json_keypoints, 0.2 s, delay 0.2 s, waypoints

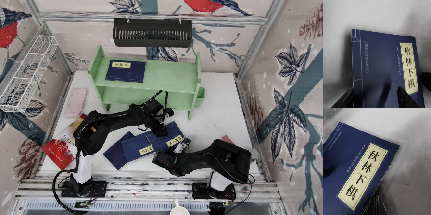R 202 -125 14, 73 -7 -68, -42 -83 -37, 0. L 297 -65 45, 3 -53 -85, -85 -47 26, 60. Camera -163 -42 978, 55 -1 -84, 1 -100 2
{"right": {"points": [114.5, -116.9, 95.4, 206.4, -117.0, 17.7, 198.0, -133.5, 10.2]}, "left": {"points": [293.4, -1.3, 146.7, 263.1, -83.3, 55.3, 331.2, -45.8, 34.5]}}

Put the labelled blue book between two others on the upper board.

{"right": {"points": [113.2, -117.3, 92.4, 203.0, -116.0, 12.1, 194.4, -132.6, 4.8]}, "left": {"points": [283.5, -2.0, 159.6, 244.2, -83.5, 71.3, 310.5, -48.1, 45.0]}}
